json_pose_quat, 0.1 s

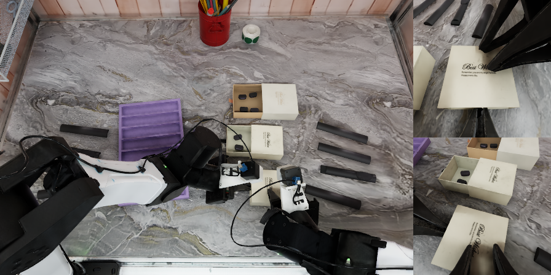R 177 -141 49, 76 19 -63, 23 -97 -1, 27. L 198 -74 25, -5 -82 -57, -100 5 1, 8. Camera 29 8 693, 40 1 -92, 0 -100 -1
{"right": {"position": [0.177, -0.141, 0.049], "rotation": [0.056, -0.897, -0.101, -0.427], "gripper": 0.027}, "left": {"position": [0.198, -0.074, 0.025], "rotation": [0.337, 0.613, -0.641, 0.315], "gripper": 0.008}}

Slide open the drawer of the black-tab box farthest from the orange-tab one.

{"right": {"position": [0.174, -0.144, 0.045], "rotation": [0.049, -0.901, -0.104, -0.418], "gripper": 0.026}, "left": {"position": [0.196, -0.045, 0.023], "rotation": [0.339, 0.615, -0.641, 0.311], "gripper": 0.006}}
